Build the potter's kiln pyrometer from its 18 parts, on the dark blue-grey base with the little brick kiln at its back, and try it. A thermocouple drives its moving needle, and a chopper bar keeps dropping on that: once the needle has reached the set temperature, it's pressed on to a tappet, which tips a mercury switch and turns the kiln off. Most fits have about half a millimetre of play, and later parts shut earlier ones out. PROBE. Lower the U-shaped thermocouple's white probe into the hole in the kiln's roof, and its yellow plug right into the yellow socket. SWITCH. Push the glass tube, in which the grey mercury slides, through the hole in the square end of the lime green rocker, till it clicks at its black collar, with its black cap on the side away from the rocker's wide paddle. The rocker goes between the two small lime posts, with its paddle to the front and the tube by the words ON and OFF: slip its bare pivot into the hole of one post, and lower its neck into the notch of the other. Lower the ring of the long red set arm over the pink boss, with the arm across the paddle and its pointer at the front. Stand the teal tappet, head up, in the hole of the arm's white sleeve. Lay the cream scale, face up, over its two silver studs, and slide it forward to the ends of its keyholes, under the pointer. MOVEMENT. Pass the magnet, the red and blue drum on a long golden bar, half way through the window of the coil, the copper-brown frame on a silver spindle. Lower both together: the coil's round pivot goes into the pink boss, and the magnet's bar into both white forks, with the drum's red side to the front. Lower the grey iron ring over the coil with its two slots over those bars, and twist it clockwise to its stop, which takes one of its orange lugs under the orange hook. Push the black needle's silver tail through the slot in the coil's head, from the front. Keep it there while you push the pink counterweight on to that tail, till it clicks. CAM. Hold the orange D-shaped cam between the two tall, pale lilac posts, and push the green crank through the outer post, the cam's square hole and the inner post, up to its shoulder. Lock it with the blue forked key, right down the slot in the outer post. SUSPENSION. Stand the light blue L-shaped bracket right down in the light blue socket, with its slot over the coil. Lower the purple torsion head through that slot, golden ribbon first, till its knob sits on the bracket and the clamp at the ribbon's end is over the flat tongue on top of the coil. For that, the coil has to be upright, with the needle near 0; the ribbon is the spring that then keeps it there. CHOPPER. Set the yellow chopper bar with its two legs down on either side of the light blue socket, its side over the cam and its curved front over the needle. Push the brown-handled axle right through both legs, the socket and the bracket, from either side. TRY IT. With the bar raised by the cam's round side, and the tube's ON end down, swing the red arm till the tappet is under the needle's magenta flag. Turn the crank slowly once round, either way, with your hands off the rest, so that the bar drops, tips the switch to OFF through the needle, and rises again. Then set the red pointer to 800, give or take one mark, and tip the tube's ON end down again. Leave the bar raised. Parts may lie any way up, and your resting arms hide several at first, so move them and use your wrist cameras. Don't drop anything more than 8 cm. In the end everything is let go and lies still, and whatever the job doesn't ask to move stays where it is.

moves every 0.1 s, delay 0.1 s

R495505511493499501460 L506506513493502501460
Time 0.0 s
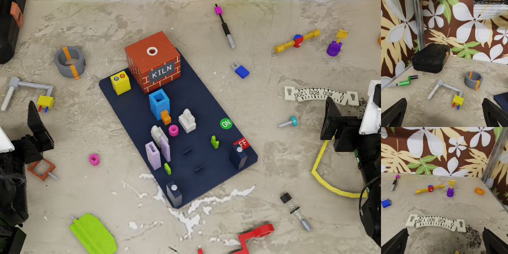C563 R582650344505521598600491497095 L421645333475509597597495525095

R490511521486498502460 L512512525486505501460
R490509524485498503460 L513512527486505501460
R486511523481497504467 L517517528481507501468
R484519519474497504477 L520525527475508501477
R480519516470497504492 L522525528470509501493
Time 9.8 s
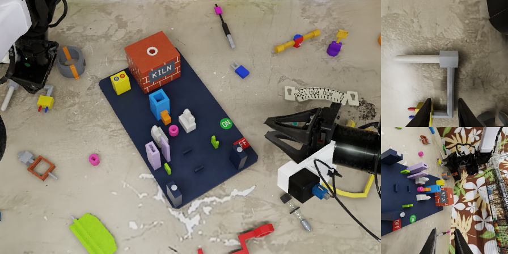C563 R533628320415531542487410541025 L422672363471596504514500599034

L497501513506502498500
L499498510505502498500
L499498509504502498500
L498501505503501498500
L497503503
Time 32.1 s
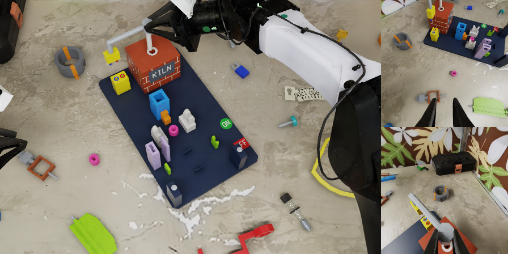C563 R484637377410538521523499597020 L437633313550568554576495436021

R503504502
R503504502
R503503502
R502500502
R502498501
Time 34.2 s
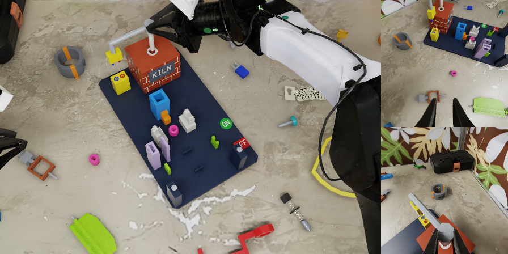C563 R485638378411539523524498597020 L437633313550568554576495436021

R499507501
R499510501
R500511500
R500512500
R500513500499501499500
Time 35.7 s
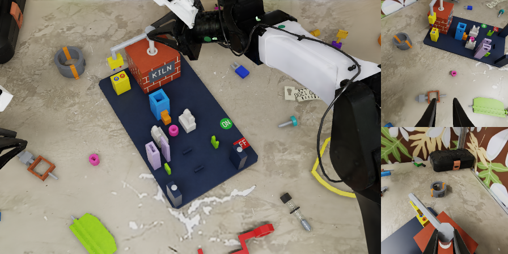C563 R485642377411538524524496597020 L437633313550568554576495436021

R500526501496501498500
R500527501496500498500
R500527501496500498500
R500530501496500498500
R500533501496500498500
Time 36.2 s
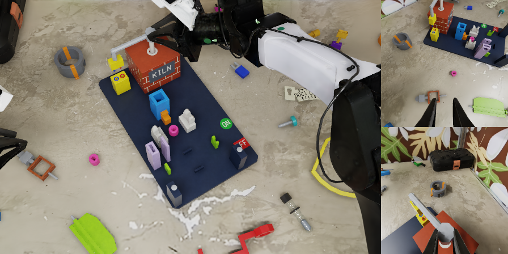C563 R485643377411537524525496597020 L437633313550568554576495436021

R500533502496500498500
R500535502495501498500
R501537501495501498500
R501540501494501497500
R501539501494501497500
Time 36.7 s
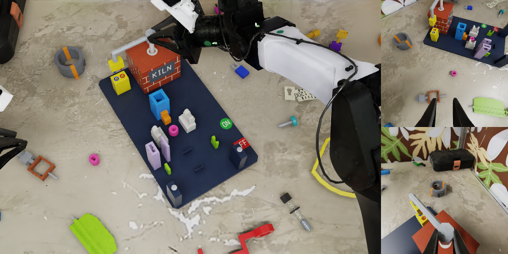C563 R485644377410536524524495597020 L437633313550568554576495436021

R501538502493501496500
R501539502493501496500
R501539502493501496500
R501539502493502496500
R501539502493502496500
R501538502493502496500
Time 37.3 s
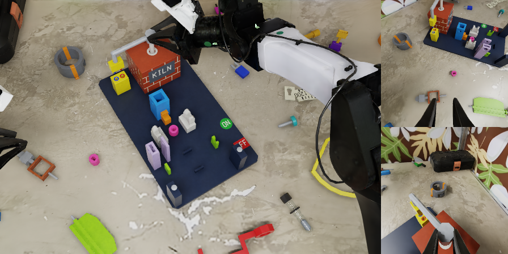C563 R484644377409535524523494597020 L437633313550568554576495436021

R502537501492502496500
R502537500492502495500
R503537500492502495500
R503536500492502495500
R503536500492503494500
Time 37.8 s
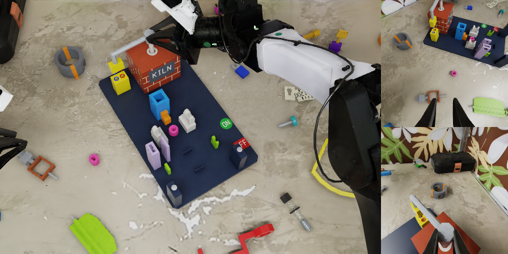C563 R484644377409533523522494597020 L437633313550568554576495436021

R503536500492503494500
R503535500492503494500
R503532500492503495500
R503529500492503496500
R503526500492503497500
R502523499493502497500
R502520499493502498500
R502516499494501499500
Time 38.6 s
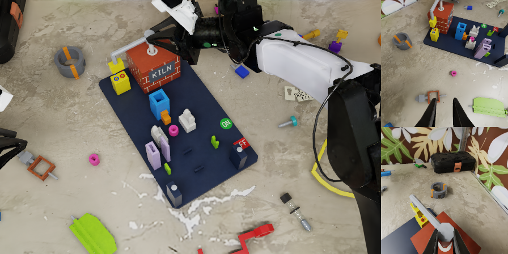C563 R484645377409533523523495597020 L437633313550568554576495436021

R501512498494501500500
R501507498495501501500
R501501498497501502500
R500496498497500503500
R500491498498500503500
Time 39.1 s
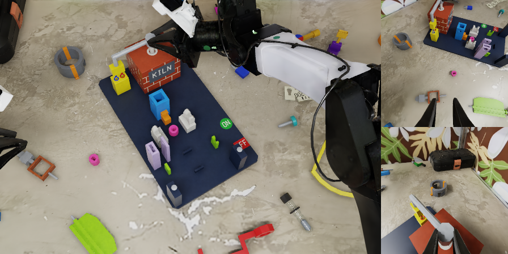C563 R484648378409534524524497597020 L437633313550568554576495436021

R500487498498499504500
R499485497499499504500
R500489497498499503500
R501492497498499502500
R501495496497499501500
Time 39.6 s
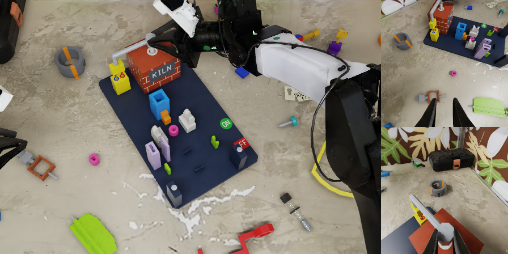C563 R484648378409534524525499597020 L437633313550568554576495436021

R502498496496500500500
R503501496495500499500
R503501496495500499500
R502502497496500500500
R502504498497501500500
R502507498
R502510498
R502508499
R502510499
R502512499
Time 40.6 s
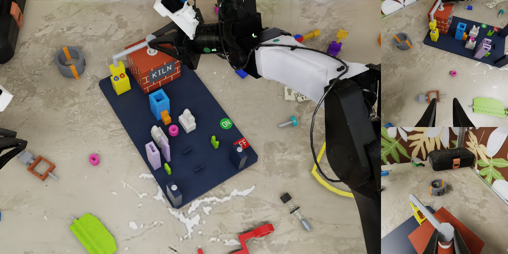C563 R485649378409534525526499597020 L437633313550568554576495436021

R502513499
R502514498497500500500
R502514498497500500500
R502515498496500500500
R502515498497500499500
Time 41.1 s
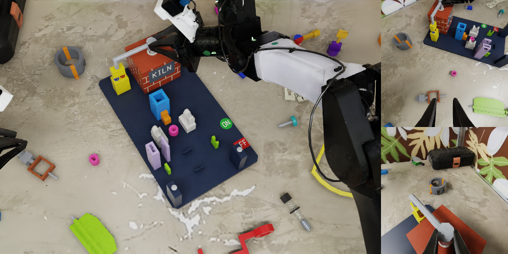C563 R485651378409533525526498597020 L437633313550568554576495436021

R502515498498499499500
R502514498
R502514498497500499500
R502514498497500498500
R502514498497500498500
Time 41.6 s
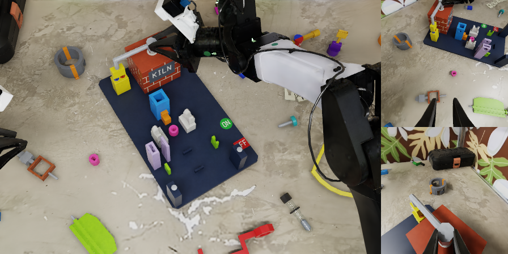C563 R485651378409533525525498597020 L437633313550568554576495436021

R502514498497500498500
R502513498497500498500
R502513498497500498500
R502513498497500498500
R502510498497500498500
R502504498497500499500
R502503498497500499500
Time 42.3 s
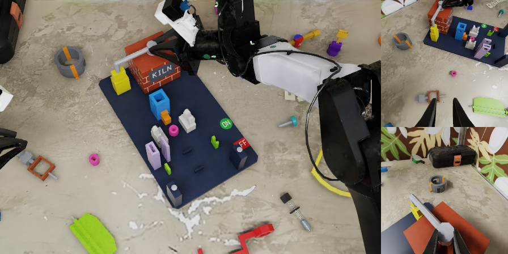C563 R485654378409533524525498597020 L437633313550568554576495436021

R501503498497500499500
R501502499
R501502499
R499491499501499501531 L511507496499507504524
R496479500504498503531 L523514492497514508524
R508472497505498504519 L530520487495520511513
R520470494504498504500 L530524484494522514500
R533467492497501504500 L524526481494521516500
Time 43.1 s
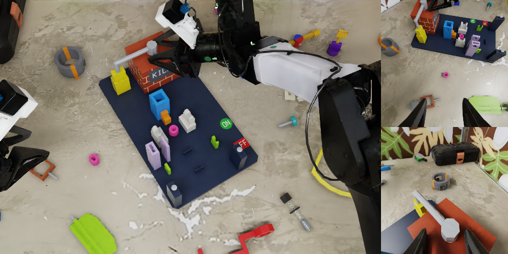C563 R485655376409535522523500597050 L443634312554570547568497427045

R540462492489504505500 L522525479495522517500
R532457495483506506500 L519522478497521517500
R521451497481507508500 L517520478498521517500
R510443497482505510500 L515519477498521517500
R506435496485505511500 L514520476498522517500
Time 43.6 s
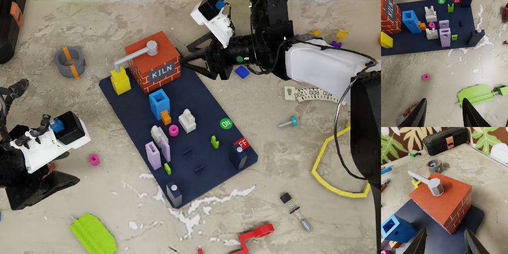C563 R502658375412542522533520592050 L455641306553580527543501410045

R504431496486505512500 L512519476498522517500
R504429498487505512500 L511517476499522516500
R506430500487506512500 L509516476500522516500
R508433501487507511500 L507514476501523516500
R507435498487507511500 L506513477501523515500
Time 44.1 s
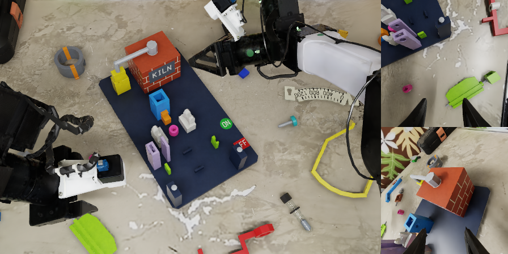C563 R507657371413547517542551575050 L464647297546588509514503401045

R506436497487507511500 L504513477501523515500
R504433498488507511500 L503512477502523515500
R504431498488507511500 L502511477502523515500
R504429499489508511500 L501510478503523515500
R505428498489508511500 L499510479503523515500
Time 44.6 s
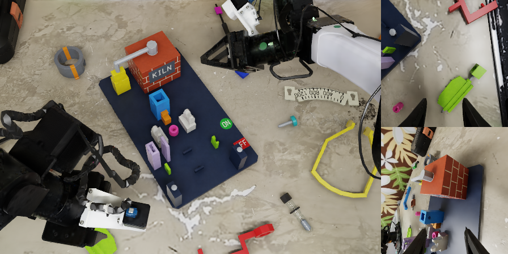C563 R514655367415551512551574543050 L470652287533594497479504402045

R505429497489508512500 L497510479503524515500
R505429498489508512500 L496509479503524515500
R505430497489508512500 L495510480503524515500
R504431497489508511500 L493510480504524514500
R504430495489508511500 L493511481504524514500
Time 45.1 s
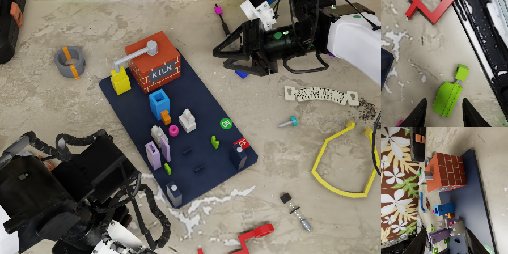C563 R519649364415552509553584510050 L473656279518598491450501413045

R504430494489508511500 L492512481505524514500
R504431493489509511500 L491517484503519512500
R504432493489509511500 L491521489503513510500
R504432493489509511500 L489518494502507508500
R504433493489509510500 L490513497502505506500
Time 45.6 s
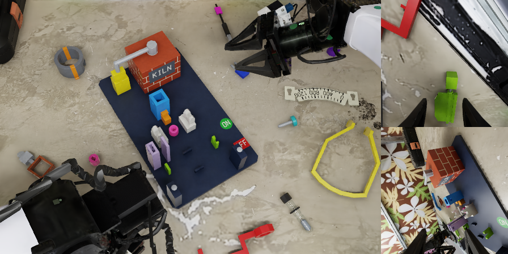C563 R523644360415552506550584479050 L475660273508599491431499427045

R504433493489509510500 L492506499502503504500
R504433491489509510500 L492505499502503504500
R504434490489509510500 L491505498501502505500
R504435489490509510500 L490505498501502505500
R501440493496506509500 L491504498501502505500
